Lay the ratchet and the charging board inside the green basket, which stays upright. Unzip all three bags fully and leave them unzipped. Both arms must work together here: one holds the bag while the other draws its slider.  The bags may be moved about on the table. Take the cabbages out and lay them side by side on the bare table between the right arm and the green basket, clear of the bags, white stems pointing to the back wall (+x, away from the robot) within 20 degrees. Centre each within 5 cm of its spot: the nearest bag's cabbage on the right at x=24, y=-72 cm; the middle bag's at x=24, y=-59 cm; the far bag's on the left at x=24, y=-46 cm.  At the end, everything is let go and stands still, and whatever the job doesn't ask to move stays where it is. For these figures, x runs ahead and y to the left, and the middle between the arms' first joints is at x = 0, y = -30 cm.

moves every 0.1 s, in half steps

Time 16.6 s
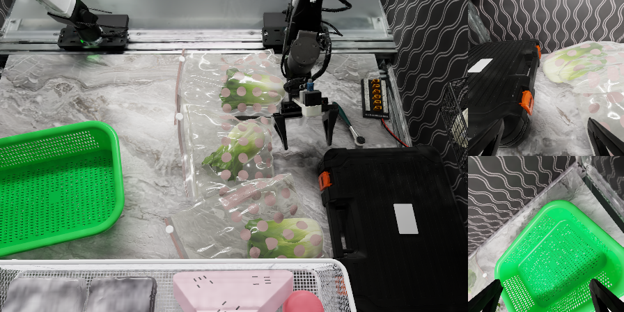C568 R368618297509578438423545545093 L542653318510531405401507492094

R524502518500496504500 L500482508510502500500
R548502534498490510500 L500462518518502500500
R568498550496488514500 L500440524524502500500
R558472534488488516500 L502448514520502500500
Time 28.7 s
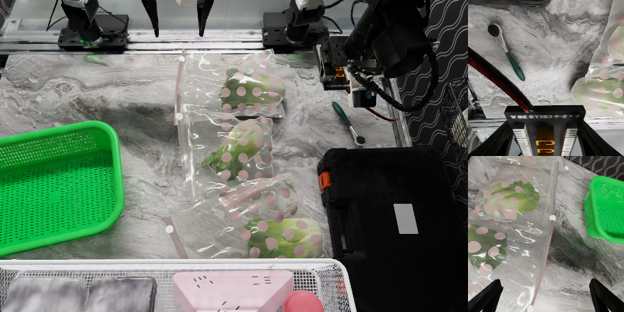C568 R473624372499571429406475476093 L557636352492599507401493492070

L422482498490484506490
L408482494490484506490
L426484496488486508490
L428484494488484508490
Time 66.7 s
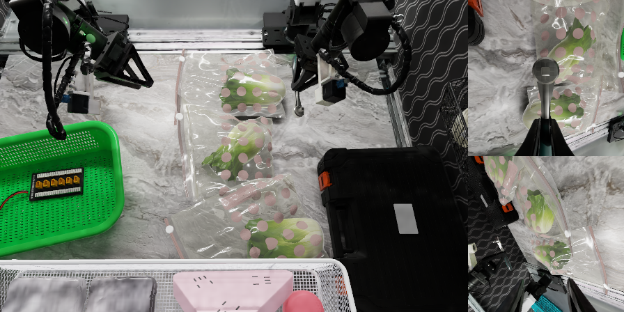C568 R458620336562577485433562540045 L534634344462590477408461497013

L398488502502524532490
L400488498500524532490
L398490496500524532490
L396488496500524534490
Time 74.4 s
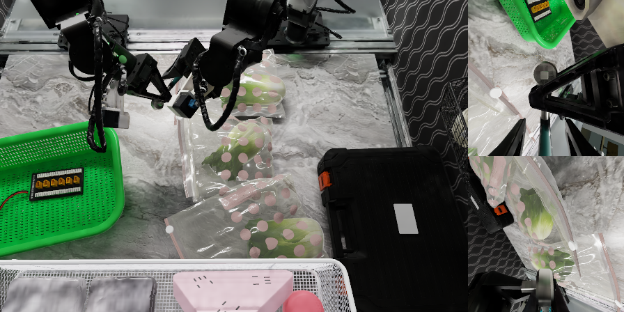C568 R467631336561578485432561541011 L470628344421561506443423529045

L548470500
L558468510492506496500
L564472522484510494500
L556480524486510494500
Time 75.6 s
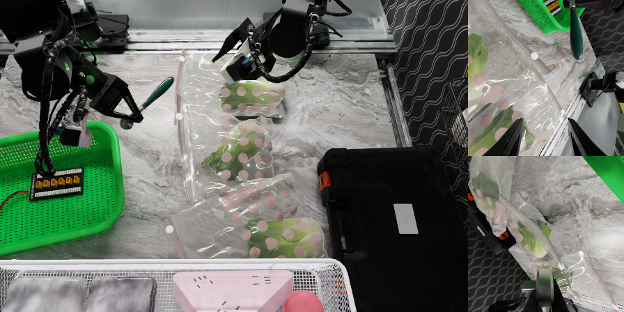C568 R452631323554582479438555556011 L496629354426567491440440553051

R410526452510524516490 L548532514464510486500
R430524466510518514490 L536526508472508488500
R430524468510518514490 L536526508472508488506
R426524466510518514490 L538528508470508488506
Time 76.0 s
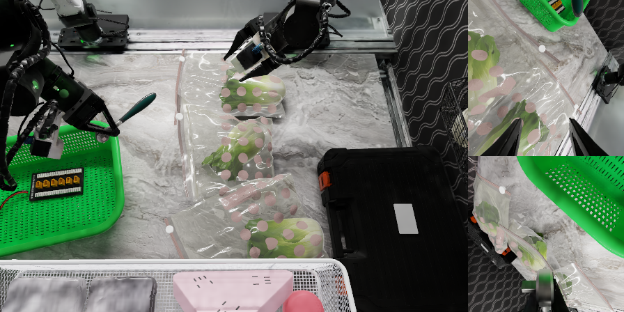C568 R442632316549584476442551563011 L502632357428568484439451562055

R416524458510522516490 L546536514468508486500
R428524468510518514490 L536526510474508488500
R426526468510518514490 L536524508474508488500
R424526468512518514490 L538528508472510488500
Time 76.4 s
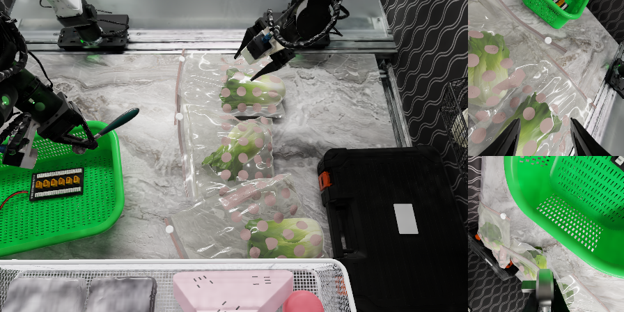C568 R432633310543586473447548569011 L508636360430568476439462569057

R414526460512522514490 L548536516470508486500
R426526470512518514490 L536528512476508488500
R424528474512520514490 L534524512476510488506
R422528474514520514490 L536526512474510488506
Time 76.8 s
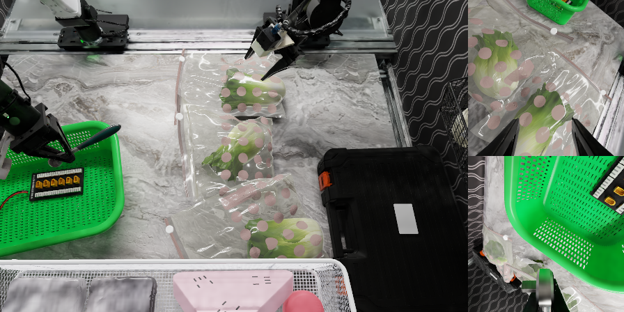C568 R422634303538588471452545575011 L514640362433567468439474574060

R414526464514522514490 L544534518472510486500
R426526474512518512490 L532526518478510490500
R420532478516520514490 L528522518476514490500
R420532482518522514490 L530524520476514492500
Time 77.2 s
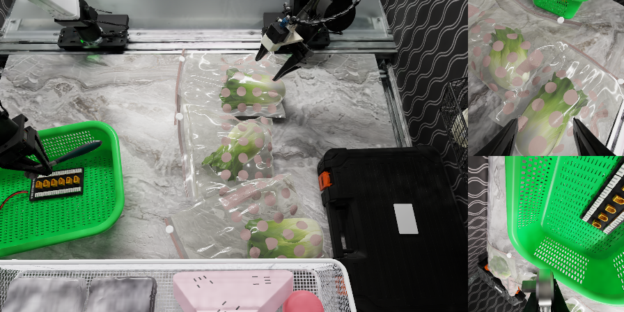C568 R411635297532590469457542580011 L521643365437566460438488578062

R410532472518526514490 L538530526474514492500
R426532484518522512490 L524522524480514494500
R426544486520522512490 L506514520490516496500
R428552482520522512490 L492508514498514500500
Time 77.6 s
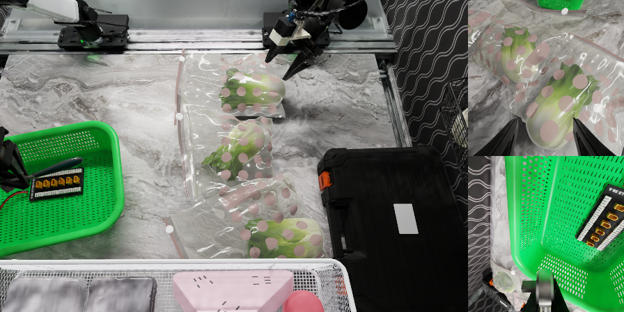C568 R401637291526591469463539584011 L526646366439564453439500580062

R422560470520526512490 L490508512502510502500
R436556482520522510490 L490508512504508504500
R448574496526520510490 L492508512506506504500
R462590510530518508490 L494506510506504502500
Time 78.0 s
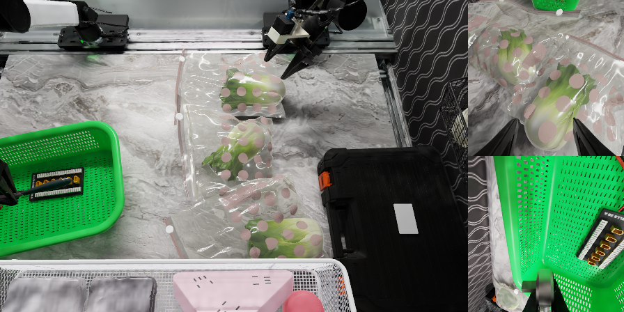C568 R394644285521593471469535589011 L526646367437563455442501581062

R470604506532518508490 L496506506506502502500
R474588510528514506490 L498504504
R480590510526512506490
R484586516526512506490
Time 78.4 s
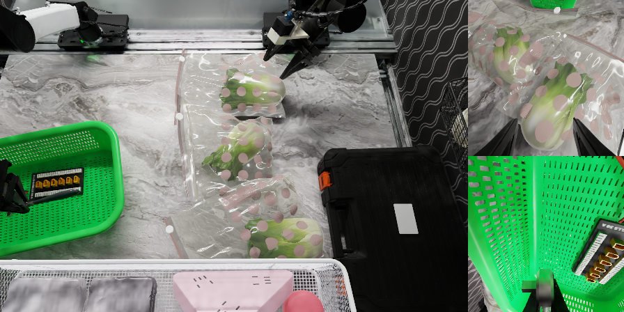C568 R393655284520596479472526593011 L525646368437564456442499582062

R488586514526510508490
R486588512524510508490
R488582516524508508490
R490566522522506506490
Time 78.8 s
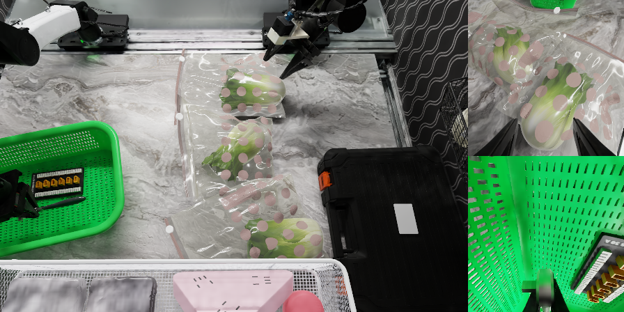C568 R392664283518597484475520595011 L525646368437564456442499582062

R490554520518506506490
R492548520516504506490
R492546520516504506490
R492552522518504506490
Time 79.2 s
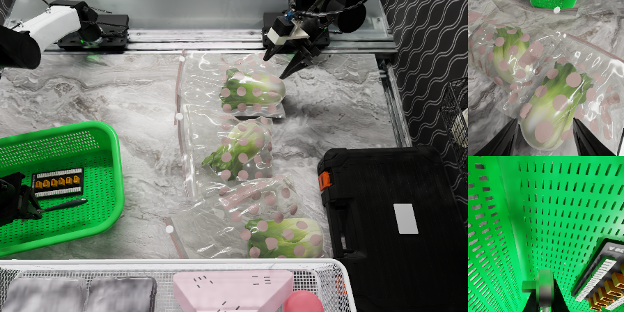C568 R392668283518597486475519595011 L525647368436564456442498582062

R492556522518504506490
R492558524518504506490
R492552522518504506490
R492544522518504506490
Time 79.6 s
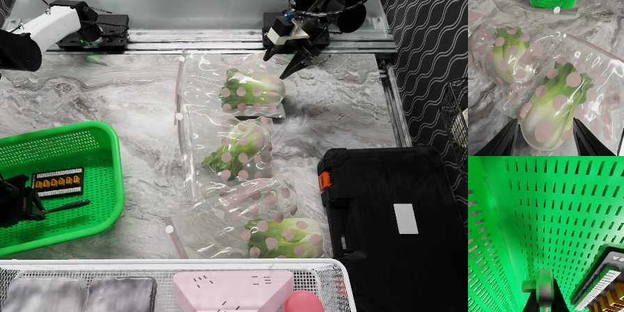C568 R392671283518597487476517595011 L525647368436564456442498582062

R492536522516504506490
R492530522514504506490
R494526526514504506490
R494526526514504506490
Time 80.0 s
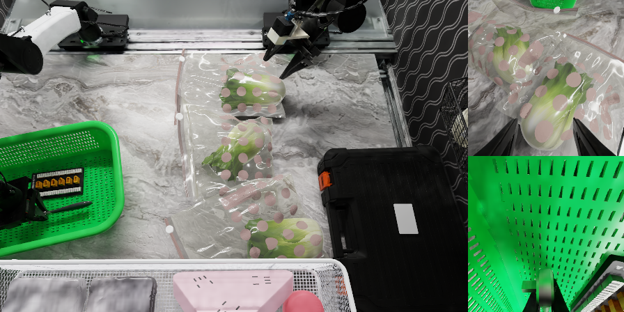C568 R392674284518598490476514596011 L525647368436564456442498582062

R494518520512502506490
R496506510506502504490
R498502508
R500506506
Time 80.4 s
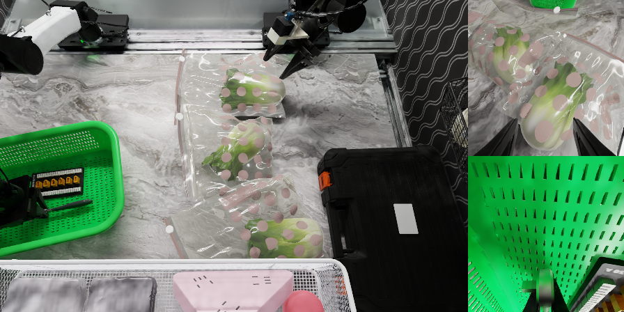C568 R391675285515599492477511597011 L525647368436564456442498582062

R500506504
R500506504
R502504502
R502504502
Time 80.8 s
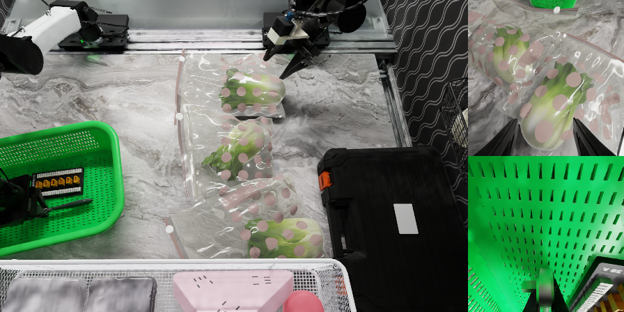C568 R391675286515599493477510597011 L525647368436564456442498582062

hold
hold
hold
R500502498500500500522
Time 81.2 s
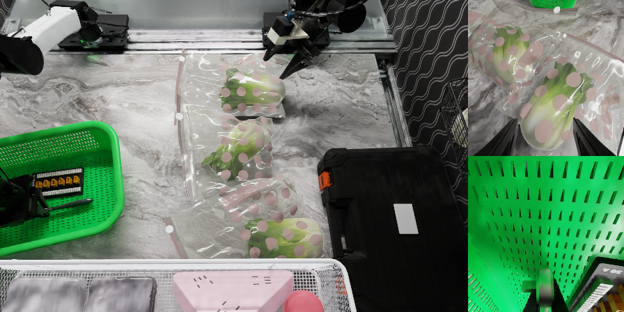C568 R391675286515599493477510597012 L525647368436564456442498582062

R500502498500500500522
R500502498500500500518
hold
hold
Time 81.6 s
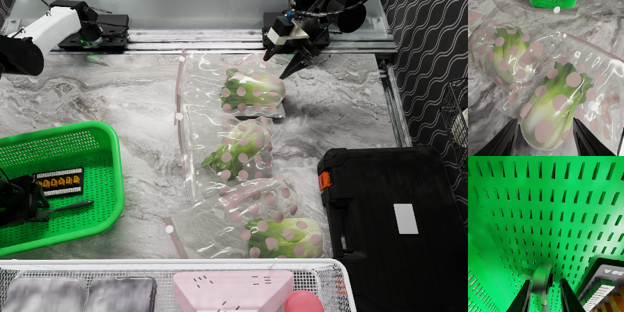C568 R391675286515599493477510597031 L525647368436564456442498582062

hold
R496466502494496502500
R494434504490492504500
R490398502482484508500
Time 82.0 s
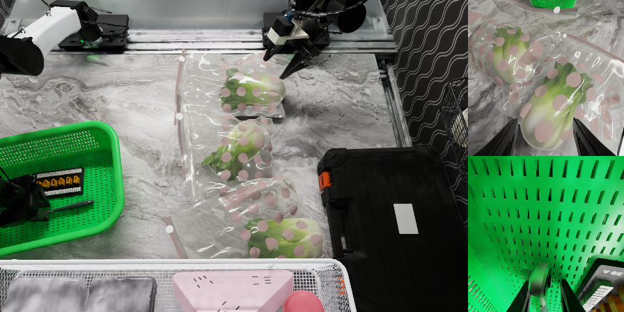C568 R391675286515599494476510597031 L525647368436564456442498582062

R488360498472474514500
R486338494464466518500
R486338494462462522500
R492356500464458526500
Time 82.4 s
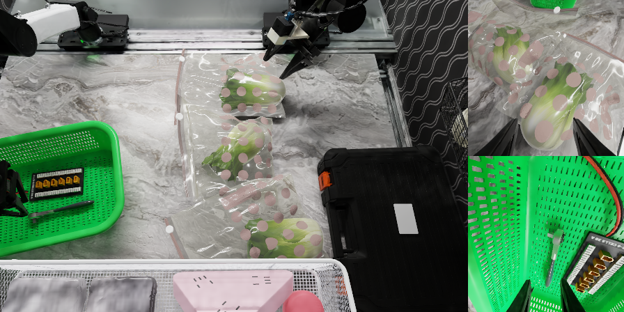C568 R390655285511597480462523590031 L525647368436564456442498582062

R496376506466456528500
R506396522472454530500
R512404528472452532500
R520422542476454532500
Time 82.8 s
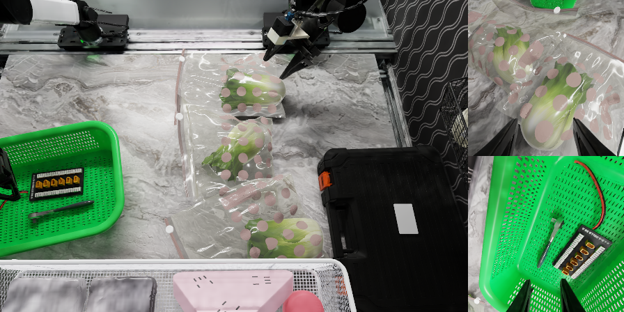C568 R392644290506597475444524579031 L525647368436564456442498582062

R528438552480454530500
R524452546482464524500
R524458544484464522500
R524464546484466522500
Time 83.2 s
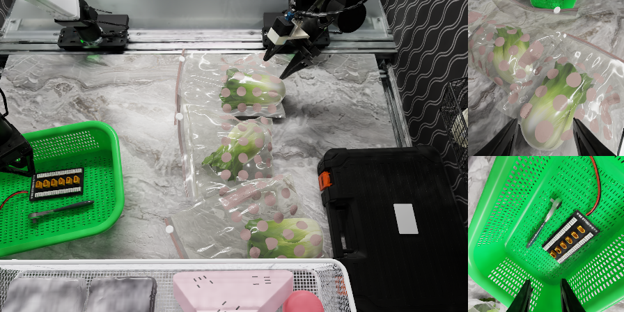C568 R399640301501597475425518563031 L525647368436564456442498582062

R522466546486468520500
R530464550484466520500
R534462552482464520500
R528466546484468518500
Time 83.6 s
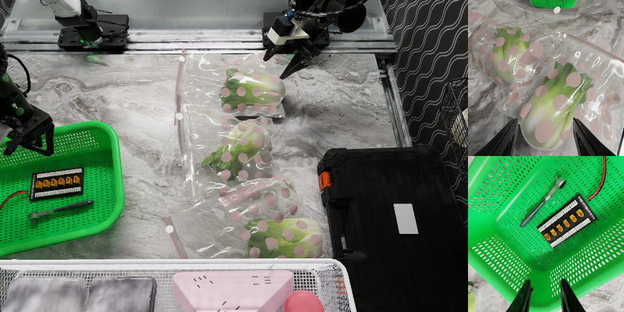C568 R406639312499597474414512549031 L525647368437564456442498582062

R530466548482464518500
R530468548480462518500
R520476542482468514500
R526472544480464514500
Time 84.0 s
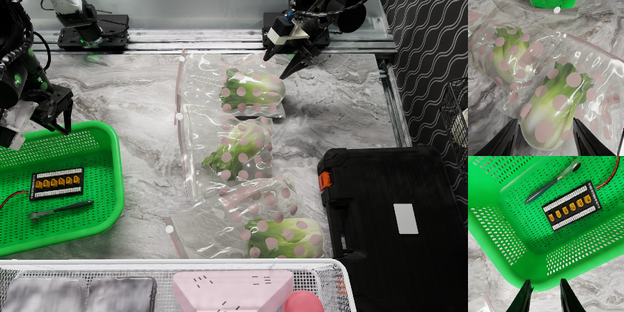C568 R412638322498596472406507532031 L525647368437564456442498582062

R528474544478460512500
R522478536482468510500
R526476538480464510500
R528478540476462510500
